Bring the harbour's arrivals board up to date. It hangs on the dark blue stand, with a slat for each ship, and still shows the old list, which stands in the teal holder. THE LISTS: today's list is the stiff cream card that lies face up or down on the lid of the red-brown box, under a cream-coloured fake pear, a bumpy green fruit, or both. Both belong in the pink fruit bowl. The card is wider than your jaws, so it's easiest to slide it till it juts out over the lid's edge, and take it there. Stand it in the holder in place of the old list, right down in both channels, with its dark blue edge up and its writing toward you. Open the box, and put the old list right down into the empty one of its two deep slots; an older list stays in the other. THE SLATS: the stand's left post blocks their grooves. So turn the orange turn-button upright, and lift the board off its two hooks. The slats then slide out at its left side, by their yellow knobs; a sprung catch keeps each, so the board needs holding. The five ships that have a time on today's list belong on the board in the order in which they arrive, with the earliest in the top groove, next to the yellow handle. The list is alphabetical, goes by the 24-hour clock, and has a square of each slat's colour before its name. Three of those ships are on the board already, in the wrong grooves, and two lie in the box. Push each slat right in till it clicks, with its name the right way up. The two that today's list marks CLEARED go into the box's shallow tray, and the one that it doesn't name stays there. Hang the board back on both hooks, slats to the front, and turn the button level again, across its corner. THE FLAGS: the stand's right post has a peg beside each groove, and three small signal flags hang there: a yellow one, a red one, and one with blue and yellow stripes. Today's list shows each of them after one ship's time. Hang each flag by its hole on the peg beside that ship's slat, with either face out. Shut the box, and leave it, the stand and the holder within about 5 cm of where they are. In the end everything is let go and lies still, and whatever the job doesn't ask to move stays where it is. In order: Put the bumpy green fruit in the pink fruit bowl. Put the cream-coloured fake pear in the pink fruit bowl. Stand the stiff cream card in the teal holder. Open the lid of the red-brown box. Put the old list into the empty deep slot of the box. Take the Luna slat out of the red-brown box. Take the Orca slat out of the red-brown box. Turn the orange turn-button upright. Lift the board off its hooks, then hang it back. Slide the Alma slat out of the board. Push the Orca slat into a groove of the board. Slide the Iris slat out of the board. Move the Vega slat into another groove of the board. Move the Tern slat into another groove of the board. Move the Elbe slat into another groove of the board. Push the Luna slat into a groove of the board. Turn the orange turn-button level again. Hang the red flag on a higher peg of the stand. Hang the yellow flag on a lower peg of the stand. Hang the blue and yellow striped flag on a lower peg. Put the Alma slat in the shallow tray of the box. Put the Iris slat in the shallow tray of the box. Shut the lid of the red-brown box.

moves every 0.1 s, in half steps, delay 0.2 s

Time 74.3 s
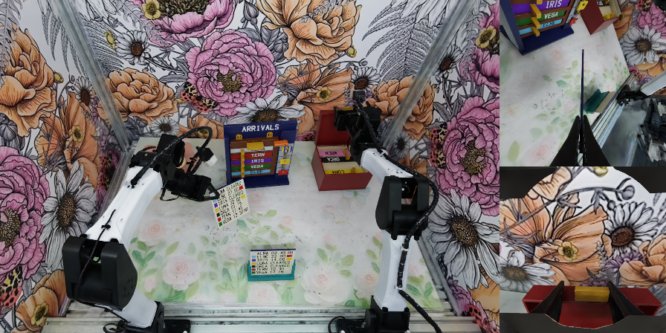C550 R591660457494509599600497506062 L479670363570570515566445448003

R513492423496500501500
R510472400496496498495
R505444385499490496495
R498436355491482492495
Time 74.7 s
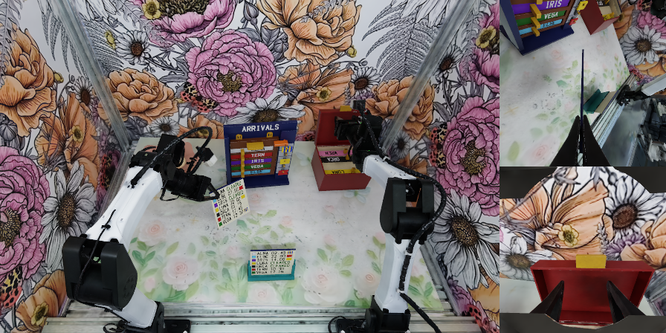C550 R592668450492517598600500508061 L479670363570570515566445448003

R494442335484474490495
R486464320476468487495
R482488316467464486495
R473512313461460485495
